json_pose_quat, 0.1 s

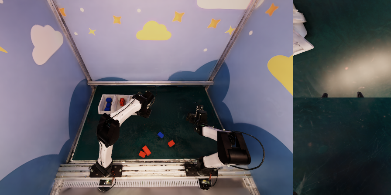R 369 -350 63, 76 -20 -62, -27 -96 -1, 97. L 347 62 119, 17 -6 -98, -40 -92 -1, 31. Camera -113 48 908, 63 -1 -78, -1 -100 0
{"right": {"position": [0.369, -0.350, 0.063], "rotation": [0.053, 0.890, -0.126, 0.434], "gripper": 0.097}, "left": {"position": [0.347, 0.062, 0.119], "rotation": [0.013, 0.975, -0.203, 0.092], "gripper": 0.031}}

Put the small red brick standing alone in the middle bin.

{"right": {"rotation": [0.053, 0.890, -0.126, 0.435]}, "left": {"position": [0.316, 0.031, 0.127], "rotation": [0.029, 0.962, -0.248, 0.108]}}
